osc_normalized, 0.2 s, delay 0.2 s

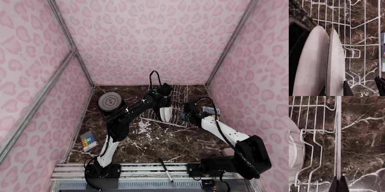R 322 -248 112, 56 -14 -82, -24 -97 0, 5. L 389 -102 171, 39 -41 -82, -21 -91 35, 21. Camera -115 55 876, 64 0 -77, -1 -100 -1

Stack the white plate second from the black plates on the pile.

[0.000, 0.000, 0.000, 0.000, 0.000, 0.000, 1.00, -0.005, -0.024, 0.028, -0.112, -0.008, -0.014, 0.54]
